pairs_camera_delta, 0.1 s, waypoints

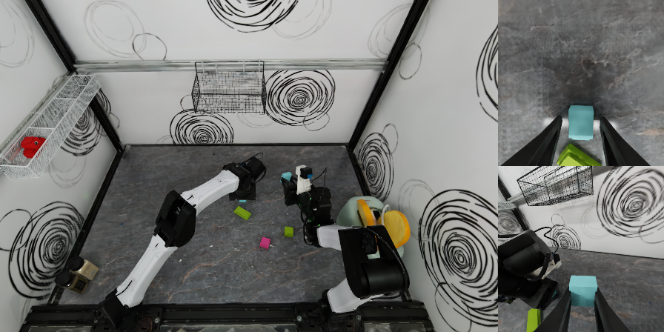R 140 50 885, -42 -62 66, 90 -19 39, 31. L -28 124 1017, -3 36 93, 100 -1 3, 55. Camera 881, 1 -64 -77

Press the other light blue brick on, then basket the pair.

R: position x=-1 y=+0 z=+0 rotation rx=-0.1 ry=+0.3 rz=+0.0 grip=-31 | L: position x=+0 y=+1 z=+3 rotation rx=+0.2 ry=-0.2 rz=-0.2 grip=+1
